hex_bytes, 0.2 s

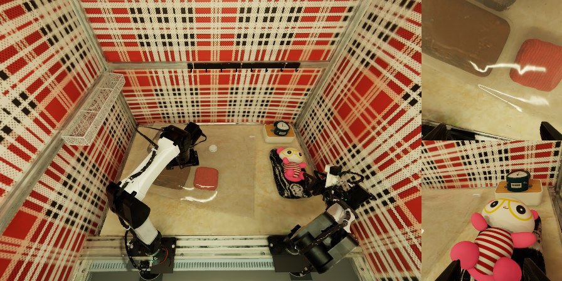R 467 713 383, -29 22 93, 95 16 26, 57. L -124 661 400, -11 98 17, 98 7 21, 86. Camera 892, 0 77 63, 100 0 0

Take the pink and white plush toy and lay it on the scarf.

8058017FD8008008005E780080080080080080011F
